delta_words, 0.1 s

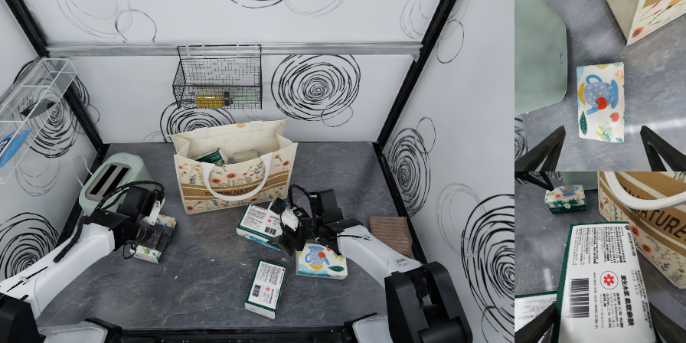R 62 758 417, -71 63 31, 40 0 92, 81. L -305 765 409, -9 90 44, 95 21 -24, 94. Camera 879, 0 77 64, 100 -1 0

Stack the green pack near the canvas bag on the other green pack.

R right 3 up 7 near 47 tipnear 3 ccw 1 tipright 2 close 6 L right 0 tipaway 0 open 1
